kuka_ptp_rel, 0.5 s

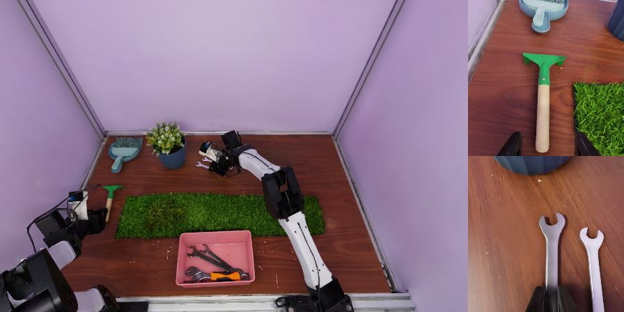R joints 25 152 127 -30 -26 -32, 539 28 14, 27 60 -75, 91 -41 -1, 11. L joints 36 76 21 15 31 16, 304 419 78, 84 -3 -54, 3 -99 10, 46. Camera -108 -41 859, 64 -3 -76, -3 -100 1

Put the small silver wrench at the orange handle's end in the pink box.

R: PTP_REL {A1 1.29, A2 -15.47, A3 -12.87, A4 -3.48, A5 -0.36, A6 -0.28}
R: GRIP(0.0)
L: GRIP(46.1)
